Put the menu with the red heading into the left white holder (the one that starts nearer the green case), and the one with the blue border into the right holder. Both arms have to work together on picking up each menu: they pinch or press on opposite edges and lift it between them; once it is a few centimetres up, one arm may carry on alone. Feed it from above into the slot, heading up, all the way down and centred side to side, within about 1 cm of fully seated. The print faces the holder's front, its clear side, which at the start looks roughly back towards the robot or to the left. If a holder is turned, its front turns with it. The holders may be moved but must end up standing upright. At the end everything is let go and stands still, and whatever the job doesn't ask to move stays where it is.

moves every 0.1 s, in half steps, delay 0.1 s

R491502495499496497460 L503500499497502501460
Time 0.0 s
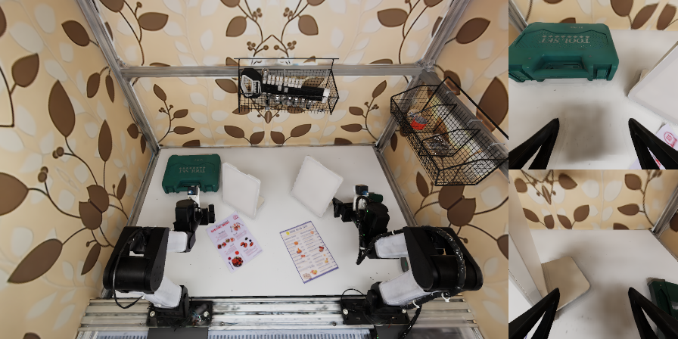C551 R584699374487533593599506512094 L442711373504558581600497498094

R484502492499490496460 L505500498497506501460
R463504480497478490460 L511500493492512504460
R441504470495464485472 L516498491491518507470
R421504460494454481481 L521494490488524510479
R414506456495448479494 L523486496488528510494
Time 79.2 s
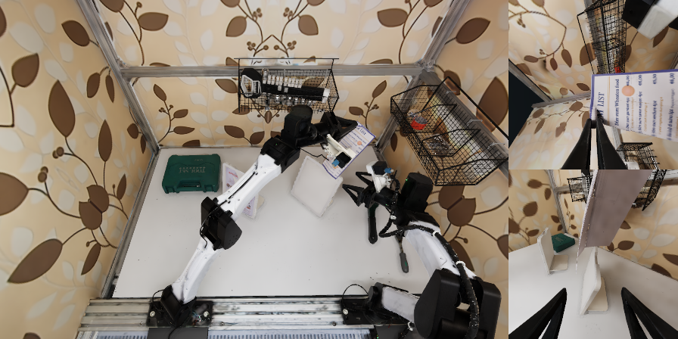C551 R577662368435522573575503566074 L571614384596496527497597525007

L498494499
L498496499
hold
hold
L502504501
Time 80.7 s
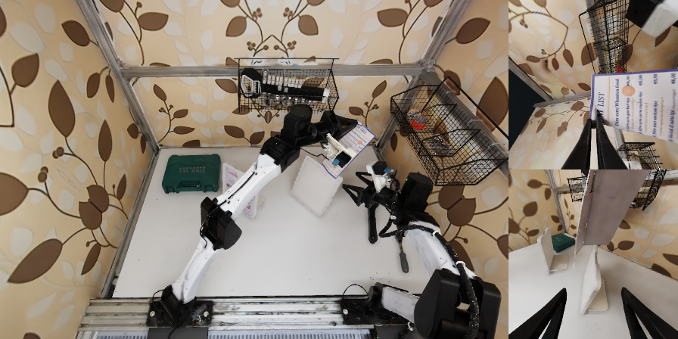C551 R577662368435522573575503566074 L571613383596495527498597525007

hold
L498496499
L498492499
L499492497
L499492497
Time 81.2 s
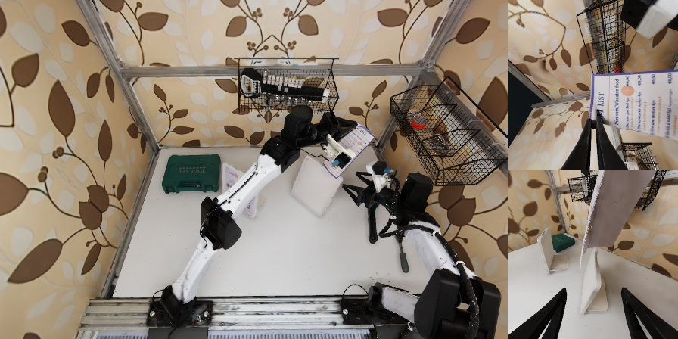C551 R577662368435522573575503566074 L571614384596496527497597525007

L498492499
L498492499
L499492497
L499492497
L498492499
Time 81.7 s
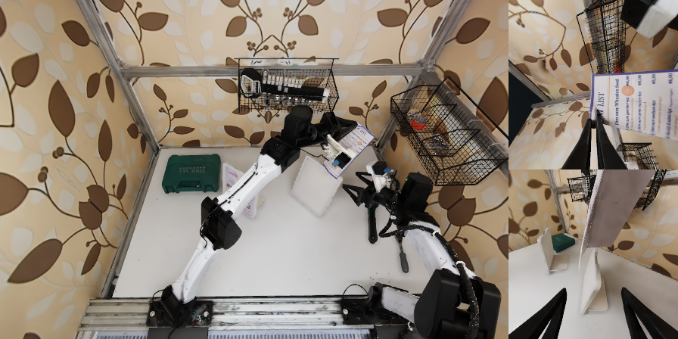C551 R577662368435522573575503566074 L571614384596496527497597525007

L498492499
L498494499
L502506501
L503512503
L503512503
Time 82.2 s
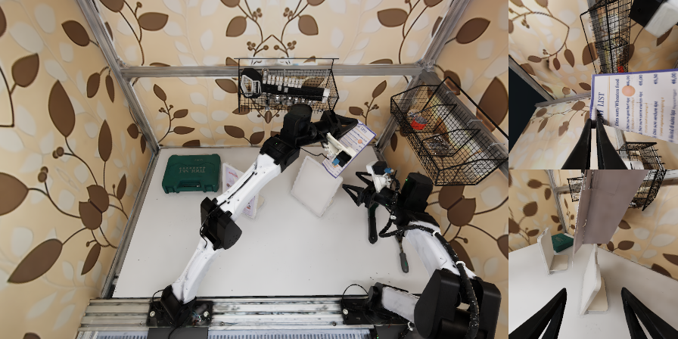C551 R577662368435522573575503566074 L570612383596494527498596526007

L503512503
L503512503
L503512503
L504510501
L503510503
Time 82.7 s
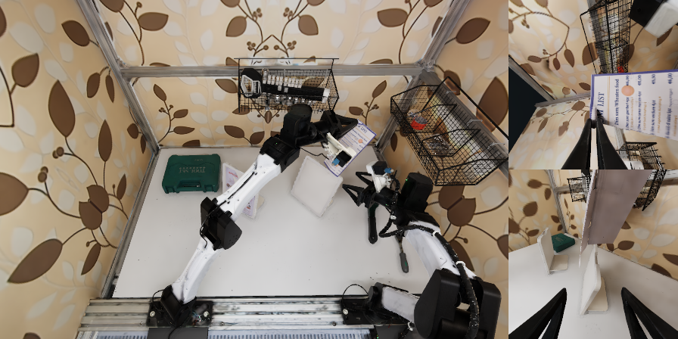C551 R577662368435522573575503566074 L570612383596494527498597526007

L501510503
L501508503
L502506501
L502506501
L501506503
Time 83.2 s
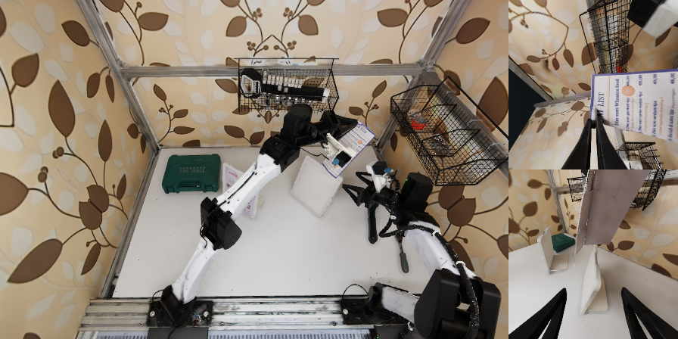C551 R577662368435522573575503566074 L570612383596495527498597526007

L501506503
hold
hold
hold
L500494500
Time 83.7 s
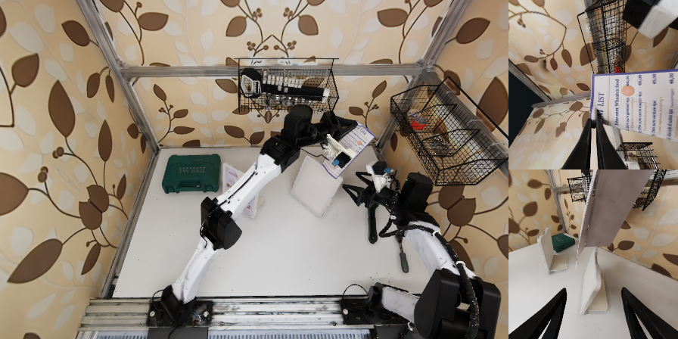C551 R577662368435522573575503566074 L571614383596496527497597525007

L500494500
L500496500
L498494499
L499490497
L499492497
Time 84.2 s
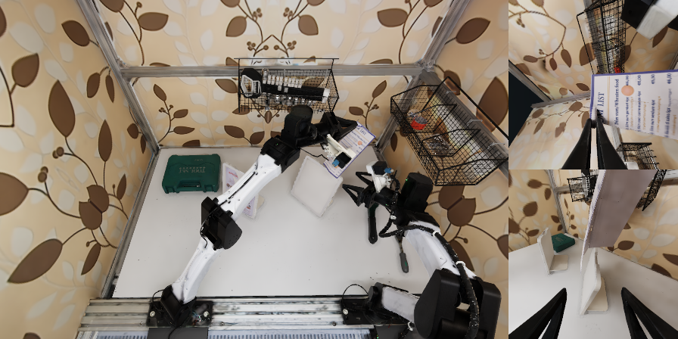C551 R577662368435522573575503566074 L571614384596496527497597525007

L499492497
L498492499
L499494497
L499494497
hold
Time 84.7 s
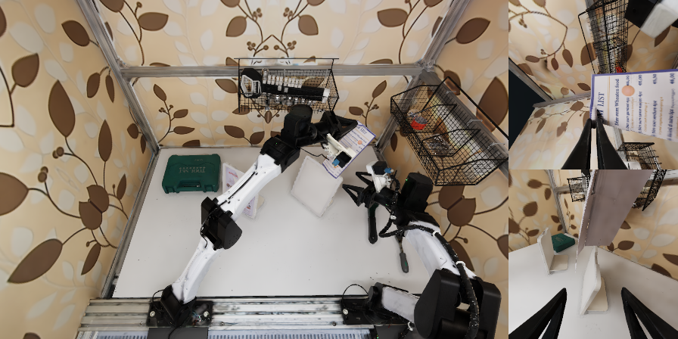C551 R577662368435522573575503566074 L571613383596495527498597525007

hold
hold
hold
hold
hold
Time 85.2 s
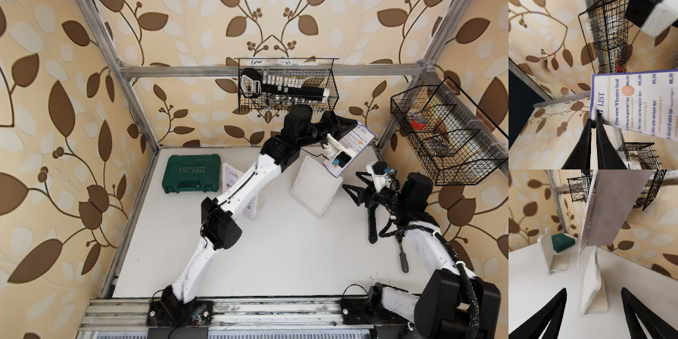C551 R577662368435522573575503566074 L571613383596495527498597525007

hold
hold
hold
hold
hold
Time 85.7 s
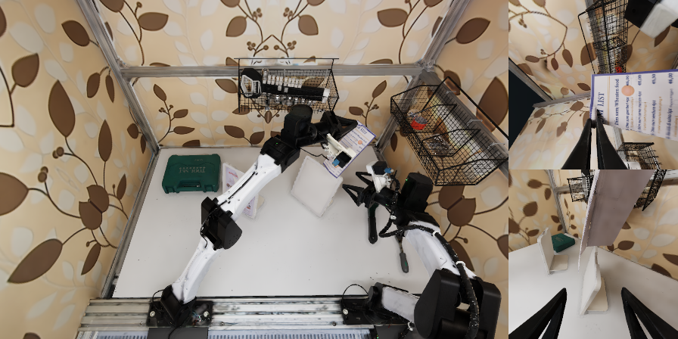C551 R577662368435522573575503566074 L571614384596496527497597525007

hold
L498496499
L498496499
L498496499
L498496499
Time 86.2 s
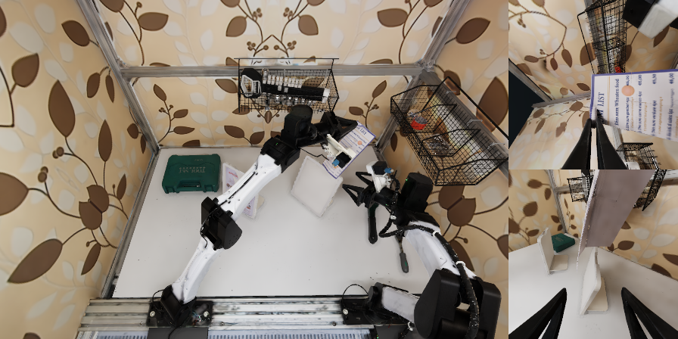C551 R577662368435522573575503566074 L571614384596496527497597525007

L498496499
L498496499
L499496497
hold
L499496497
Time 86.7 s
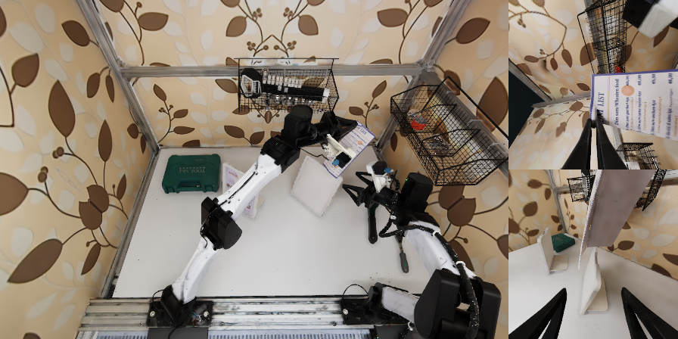C551 R577662368435522573575503566074 L571614384596496527497597525007

L498496499
L498496499
L499494497
L499496497
L499496497
L498496499
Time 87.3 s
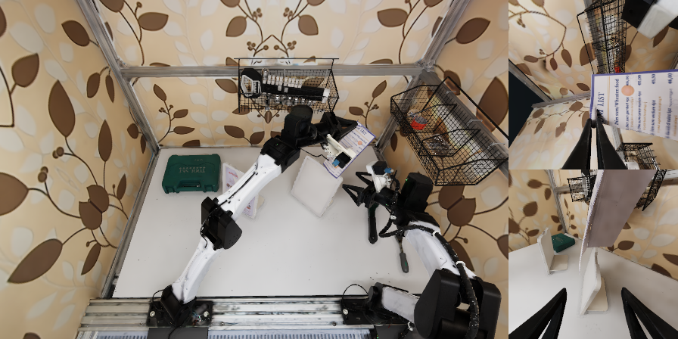C551 R577662368435522573575503566074 L571615384596496527497597525007

L497490497
L497488497
L497488497
R494498504503500503510 L497488497
R490496509506498506510 L494488498
R482494515513498511506 L494490500502500494494
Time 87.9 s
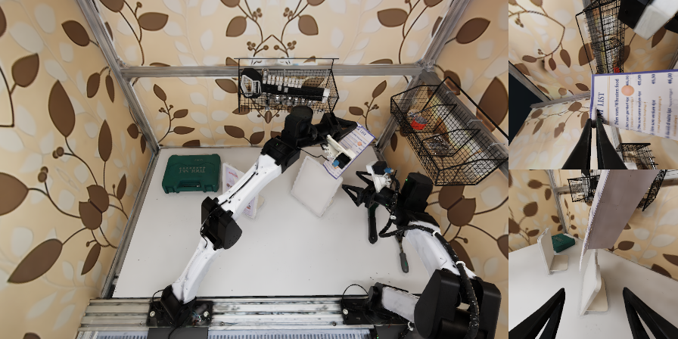C551 R576661369435521573575502566084 L571615384596497527496597524007

R480496520513498516500 L492492499501500492494
R475500529512498515500 L490498503502500490494
R475496533512500513500 L491500507500500489494
R483494530511502510500 L494502511499500491494
R489496526508504507500 L494504511498500493494
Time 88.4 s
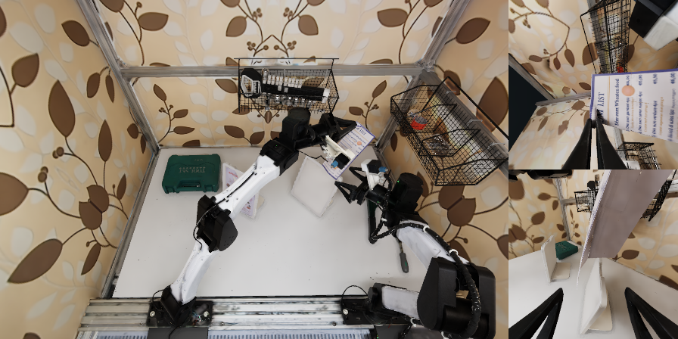C551 R571661372431511571572502569084 L570614383596492527501597526007

R493500525504506506500 L494506511498500493494
R492504523502506505500 L495508509498500495494
R499506519501506504490 L493508508498502493494
R505506517501506504490 L491506507496502492494
R510506514499506502481 L491508507496502492494
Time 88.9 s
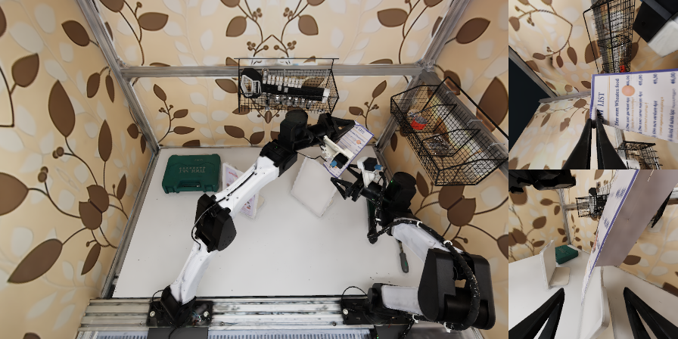C551 R568660375430507571572502570078 L569614384595488527504596527007

R510508512497506501487 L491506507498500493494
R512510513497504501480 L494506506498500493494
R512510515497504501486 L494508506498502495494
R513508516497504501480 L494508506
R512504515499504502487 L492510505498502495494
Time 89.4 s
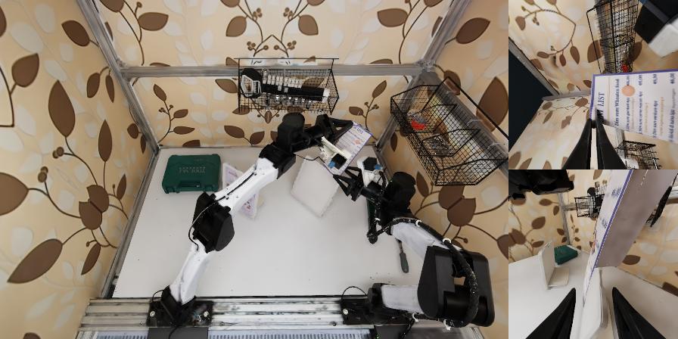C551 R568661376431507572572503569043 L568614384595484526509596527007

R514500514500504500483 L494512506
R513498516502504501490 L495510507
R513498516502504501487 L498508506
R514500514500504500492 L498510506
R512498513500504500495 L497512508
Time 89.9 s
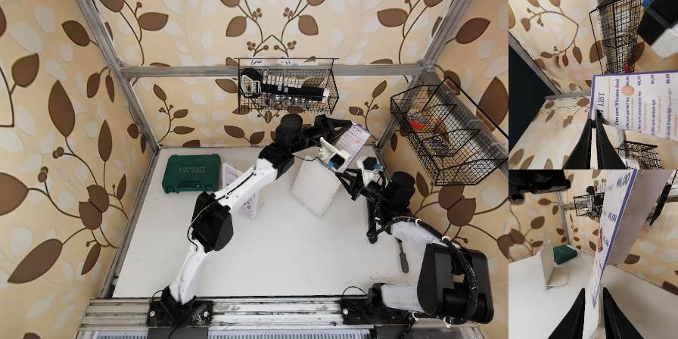C551 R569661376431507572572503569020 L567614384595481525511596527007

R512496513 L497514508
R511498510 L498510506
R511502510 L501506503
R510504508
R506502506
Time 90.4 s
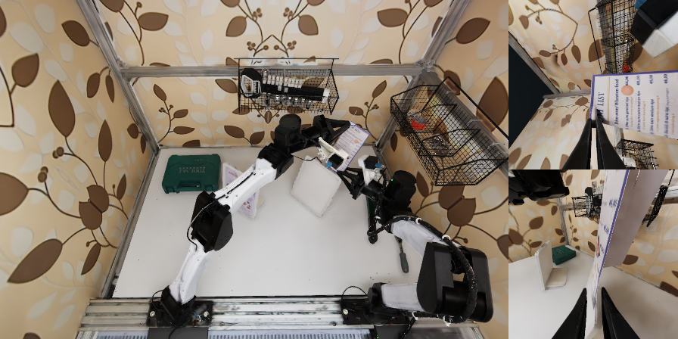C551 R570661377432507573573503568019 L567615385595482526511596526007

R503500503
hold
hold
hold
hold
R507500492500500500531 L500502500500500500507
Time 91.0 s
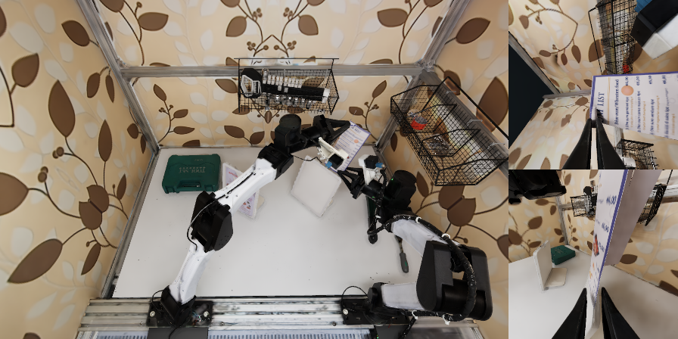C551 R570661378432507573573503568019 L567615385595482526511596526007

R514500484498500499531
R523500472497500497518 L499498497
R523500460495496496500 L497496497499498502500
R520498450492494493500 L493492491499498504500
R517504449488492491500 L488486487498496506500
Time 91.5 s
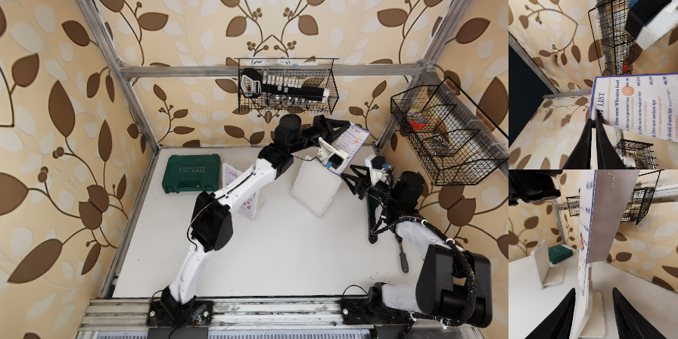C551 R577660375435509575576502565050 L567615385595483526510596525007

R514508450485492488500 L475480476495492509500
R515506452485492488500 L466478466491488512500
R511506457485492488500 L453482455488480515500
R507508458486492491500 L445486446487474519500
R495510466489490494500 L443504441484470520500
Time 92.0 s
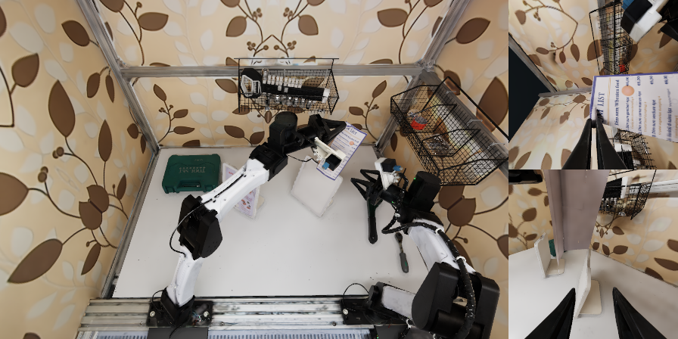C551 R582659369436519574576501565050 L559611377594491533503598519007

R491510473492492497500 L442520443482468521500
R487504478496492501500 L454532462483472517500
R487498483498492499500 L459550466483472517500
R488494485502494501500 L462564465484470515500
R490490488502494501500 L466568464482472515500
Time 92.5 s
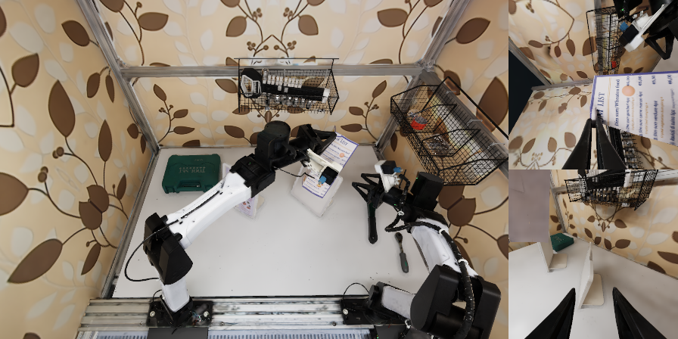C551 R582661367435523573575504566050 L550610366589501546493599511007

R491492488502494501500 L469560457484474509500
R493496491 L467552456489476502500
R495500496 L466560453489474500500
L470560453490476498500
L472552454493474495500
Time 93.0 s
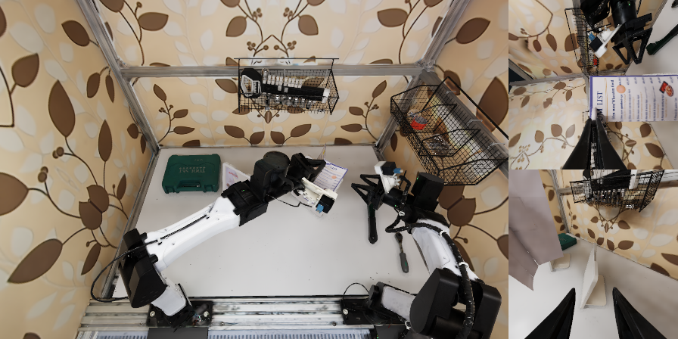C551 R581660366433522571573504568050 L543626352582515556484599498006

L472548454495474492500
L478528473497478490500
L478526473497478490500
L475528470495478490500
L471546456495476492500
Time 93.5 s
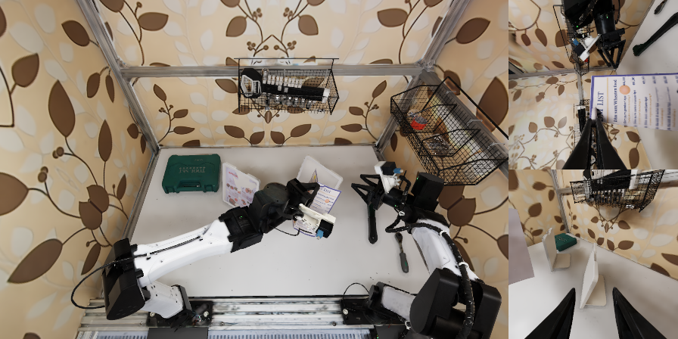C551 R581660366433522571573504568050 L539635342575517564484598492006

L481532465495482492500
L479532469495480492507
L476536468495478492500
L469550457493476491500
L479536465495480492507
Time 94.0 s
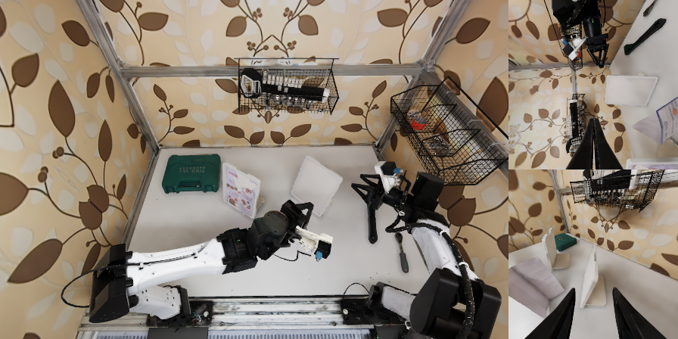C551 R581660366433522571573504568050 L535644332571519568485598487002

L477536470495478492500
L473538469495476492500
L467554456492474493507
L476540468494480494500
L476544478489478494500
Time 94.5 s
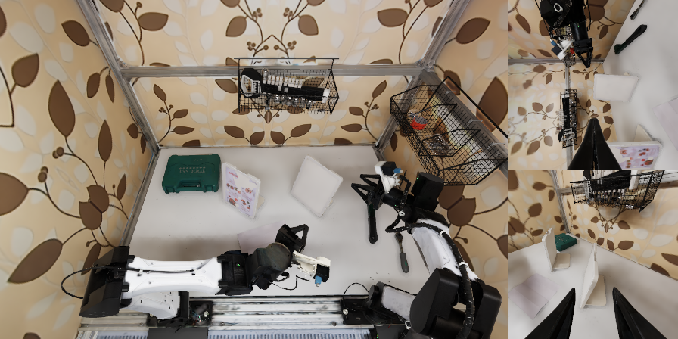C551 R581660366433522571573504568050 L532655320565523573487597482000

L475554482485478495500
L475562482484478496500
L480582486478482503500
L482594502470482506500
L490602528460486511500
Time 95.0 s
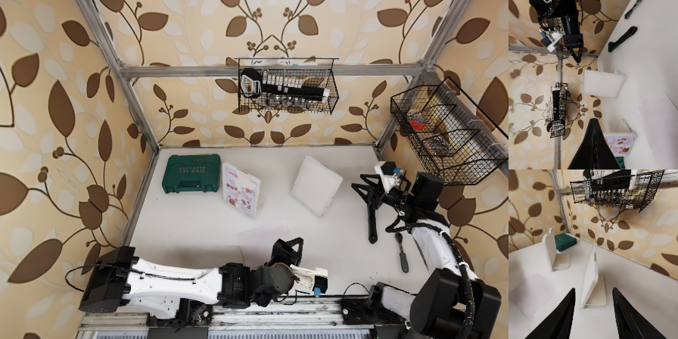C551 R581660366433522571573504568050 L529661317559527576493596472000

L499608544454490515500
L506596564448494515500
L517576564445500510500
L522550538458506504500
L523552532457508506500
